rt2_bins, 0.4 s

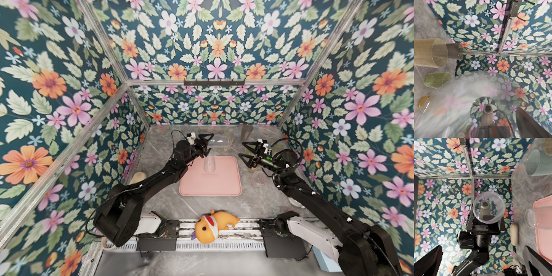R 296 -114 286, 56 83 -1, -2 0 -100, 92. L 367 40 271, 66 -75 -7, 6 -4 100, 80. Camera -46 64 803, 63 0 -78, -1 -100 0

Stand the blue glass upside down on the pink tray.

0 127 128 128 129 127 128 0 128 128 129 127 127 128 78
